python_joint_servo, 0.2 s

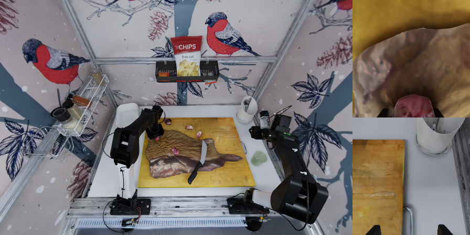R joints -22 73 59 -34 -14 -15, 344 -393 196, 70 0 -72, -1 -100 0, 53. L joints -15 116 93 -63 -1 -39, 384 197 74, 6 1 -100, 39 -92 1, 38. Camera -126 62 876, 65 0 -76, -1 -100 -1
right.servo_j([-0.380, 1.274, 1.031, -0.588, -0.240, -0.259])
right.gripper.move(0.053)
left.servo_j([-0.261, 2.024, 1.627, -1.107, -0.014, -0.678])
left.gripper.move(0.038)

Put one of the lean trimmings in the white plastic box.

left.servo_j([-0.261, 2.029, 1.630, -1.119, -0.015, -0.677])
left.gripper.move(0.032)
